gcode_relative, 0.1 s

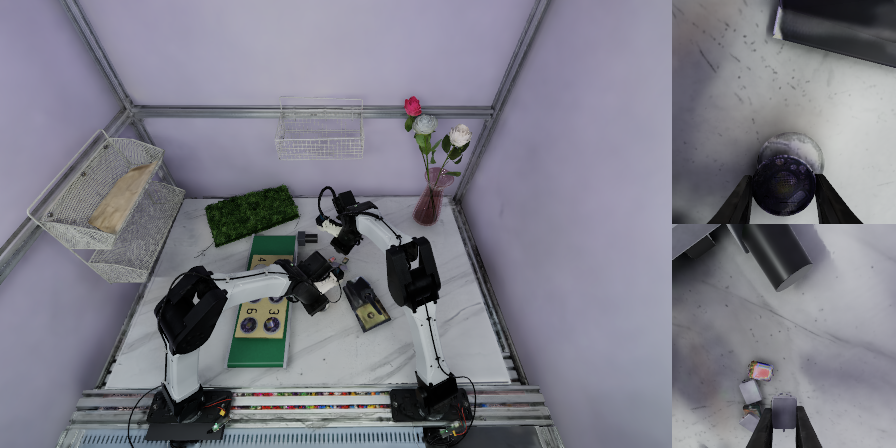R 456 -81 60, 19 25 -95, 82 -57 2, 15. L 277 -9 23, 16 -24 -96, -83 -56 0, 43. Camera -126 -59 897, 63 -1 -77, -1 -100 0

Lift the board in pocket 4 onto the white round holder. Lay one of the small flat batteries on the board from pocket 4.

T1 G91 G1 X-0.3 Y-0.1 Z-0.4 A0.0 B0.0 C0.0 S10.1
T2 G91 G1 X0.0 Y0.0 Z0.0 A0.1 B0.1 C-0.1 S37.1
